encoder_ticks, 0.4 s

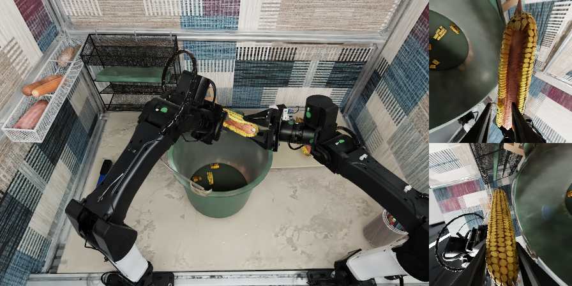R joints 28 80 72 -5 -42 91, 328 -13 354, 33 93 -17, -25 -9 -96, 47. L joints -31 92 109 -61 14 -93, 338 52 349, 47 -58 -67, 62 -32 71, 31. Camera -147 94 885, 62 -2 -79, -2 -100 1
2362,2963,2872,1986,1569,3085,47,1692,3089,3291,1358,2213,991,31

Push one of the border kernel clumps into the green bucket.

2369,2963,2870,1982,1555,3079,3,1712,2909,3035,1595,2217,963,10
